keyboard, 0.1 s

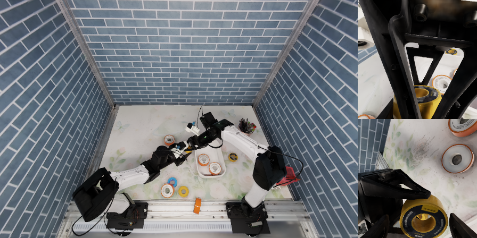R 60 731 386, -72 67 -17, 53 70 47, 77. L 46 744 385, 78 26 57, 55 15 -82, 55. Camera 901, 1 78 63, 100 -1 0

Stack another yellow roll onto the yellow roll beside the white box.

R> x1 L> x40
